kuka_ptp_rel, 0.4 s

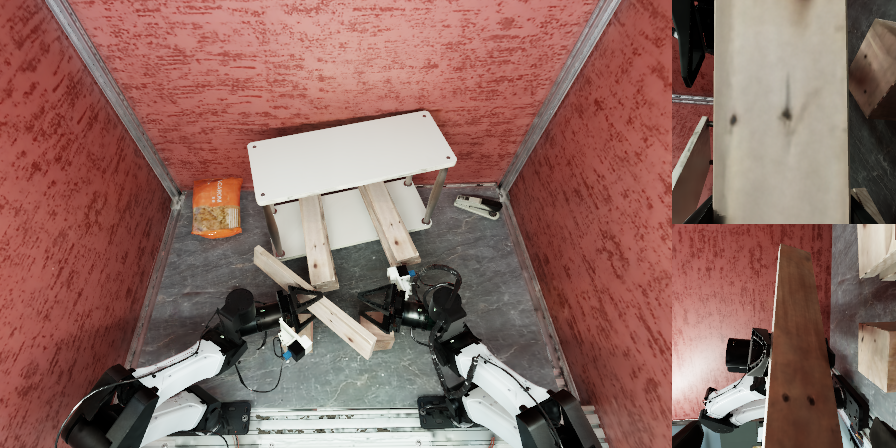R joints 22 59 14 40 -53 87, 204 -78 211, 26 96 -7, -2 -6 -100, 93. L joints -33 71 19 41 39 88, 218 34 189, 28 -95 -14, -19 9 -98, 64. Camera -99 -18 1005, 56 0 -83, -3 -100 -2

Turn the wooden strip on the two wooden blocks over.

R: PTP_REL {A1 2.28, A2 2.38, A3 -0.68, A4 5.39, A5 0.62, A6 3.18}
L: PTP_REL {A1 1.45, A2 2.60, A3 -0.71, A4 5.41, A5 2.80, A6 0.71}
L: GRIP(47.0)
